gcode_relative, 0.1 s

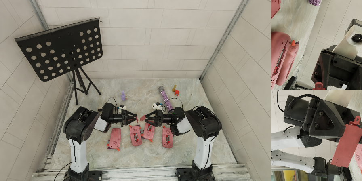R 292 -52 140, 1 100 -1, -1 -1 -100, 51. L 323 25 99, 13 -98 -17, 35 -11 93, 23. Camera -106 53 902, 63 -4 -78, -3 -100 3

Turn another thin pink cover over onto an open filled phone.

T1 G91 G1 X0.0 Y0.0 Z0.0 A0.0 B0.0 C0.0 S51.9
T2 G91 G1 X-0.2 Y1.4 Z1.3 A-1.6 B-4.0 C-1.4 S15.8
